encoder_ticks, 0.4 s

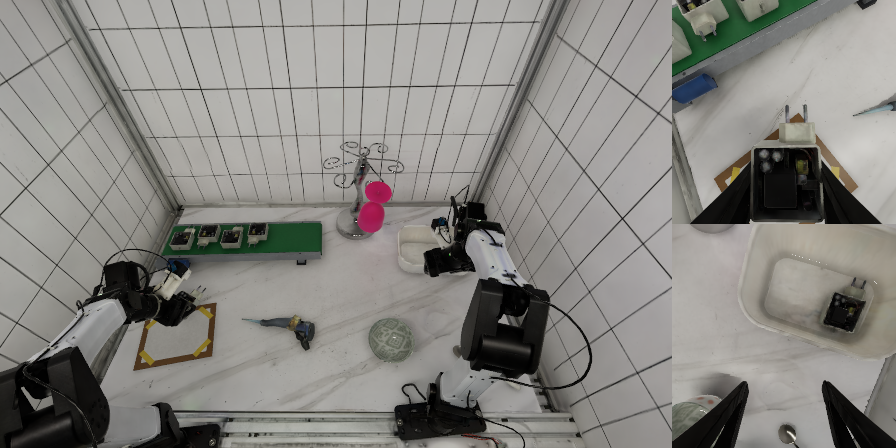R joints -19 92 71 -53 -11 -24, 336 -385 128, 32 9 -94, 13 -99 -5, 76. L joints 17 79 46 -32 22 42, 312 327 93, 47 -26 -84, -52 -85 -2, 59. Camera -135 -68 860, 67 -4 -74, -9 -100 -2
1834,3090,2857,1440,1926,1778,76,2239,2950,2575,1680,2303,2528,59

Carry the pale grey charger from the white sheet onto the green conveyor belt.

1789,3363,3202,1353,2016,1896,76,1966,3082,2763,1705,2123,2156,45
